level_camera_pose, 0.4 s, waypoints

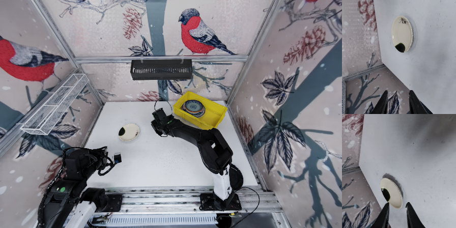R -113 670 458, -48 72 51, 49 70 -53, 26. L -355 620 267, -1 57 82, 0 82 -57, 30. Camera 795, -1 77 64, 100 1 0
R472668365452572551549570447026 L411655317499557582500582443030

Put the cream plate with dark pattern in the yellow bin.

R445682352452572550550569448031 L411655317499557582500582443031
